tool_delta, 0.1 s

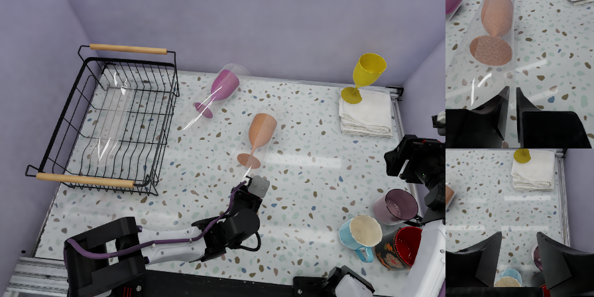R 416 605 280, 7 52 85, 100 1 -9, 56. L 81 779 259, 39 28 88, 91 3 -41, 10. Camera 867, 0 90 44, 100 0 0

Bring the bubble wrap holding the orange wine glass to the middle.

R500500500500500500501 L497515466511501496490
